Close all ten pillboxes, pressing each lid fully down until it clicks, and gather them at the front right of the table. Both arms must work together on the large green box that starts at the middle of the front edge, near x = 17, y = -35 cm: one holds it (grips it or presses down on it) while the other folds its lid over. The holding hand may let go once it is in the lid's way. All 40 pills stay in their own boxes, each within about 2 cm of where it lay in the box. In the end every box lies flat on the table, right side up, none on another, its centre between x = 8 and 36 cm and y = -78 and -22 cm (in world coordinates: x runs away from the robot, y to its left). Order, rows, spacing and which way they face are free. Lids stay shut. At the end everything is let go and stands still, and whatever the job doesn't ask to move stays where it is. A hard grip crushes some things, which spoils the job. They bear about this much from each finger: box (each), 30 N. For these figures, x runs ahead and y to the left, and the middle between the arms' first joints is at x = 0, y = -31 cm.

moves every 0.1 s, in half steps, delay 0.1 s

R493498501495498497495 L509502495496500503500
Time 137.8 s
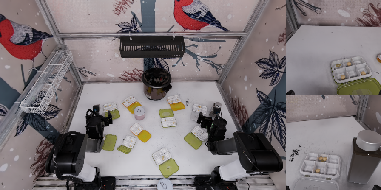C549 R603693377520526595598500479091 L436691379487528595599502513091

R488496503488498497495 L519502491493502506500
R475490506478496494489 L534504483489502510493
R468482512472494489492 L546500477486504516493
R460488510462492487486 L554502470482502520492
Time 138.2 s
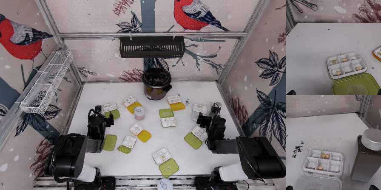C549 R599690378518531593598497482079 L442691378490532594599505509084

R459504503450490483490 L554508465476500524495
R456516495441488484484 L556512465473500525492
R455518488440486483489 L554510465472498527494
R453516482440486483484 L555510464471498528492
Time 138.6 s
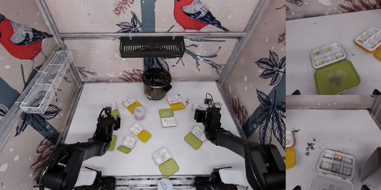C549 R591687382513548587599489491060 L455692373492541591599516502075

R450516479441484484490 L554512459471498528495
R447518475441482484485 L553510457472498527492
R447524471440480483489 L552510454475498526494
R468524470454486485494 L527506466483494518500
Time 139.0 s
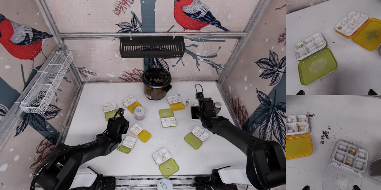C549 R581685382508567574598483504040 L468693367492552585596528492065

R466520469457484489489 L526508464483494518495
R461518466456482490490 L532512460479494521495
R462510478464484492494 L530508468483496518500
R455506474463480494490 L538506465483498517494
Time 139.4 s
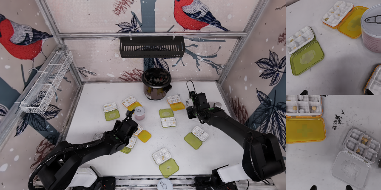C549 R575687380506579561597481515030 L477694361492559581593534485060

R452508466460478495490 L535508459480498519494
R459508470464480496494 L530506465485498517500
R453508465463478498489 L537504460483500517495
R451510457460478497489 L535506454483500518495
